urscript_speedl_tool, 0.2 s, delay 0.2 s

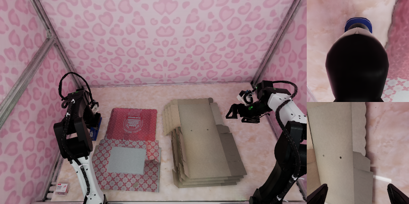R 370 772 506, -40 89 22, 91 41 2, 89. L -362 839 513, 1 100 -3, 100 -1 -4, 25. Camera 897, -4 78 63, 100 5 0

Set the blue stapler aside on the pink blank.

speedl(in_tool([0.000, 0.000, 0.000, 0.00, 0.00, 0.00]), a=5) # right
rq_move(0) # right
speedl(in_tool([-0.001, -0.015, 0.026, -0.01, -0.01, 0.01]), a=5) # left
rq_move(200) # left
